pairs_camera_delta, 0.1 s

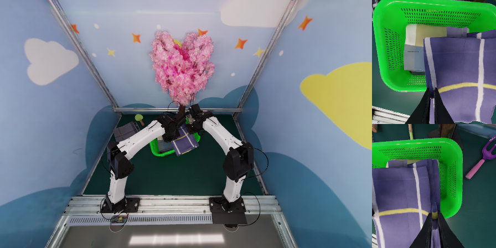R 35 47 767, -24 33 91, 91 -24 33, 9. L -97 95 736, -7 39 92, 91 -35 22, 9. Camera 805, 1 -65 -76

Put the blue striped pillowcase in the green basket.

R: position x=-41 y=-27 z=+32 rotation rx=-1.7 ry=+0.1 rz=-1.7 grip=-9 | L: position x=-42 y=-31 z=+21 rotation rx=-0.1 ry=+0.6 rz=-0.6 grip=-9
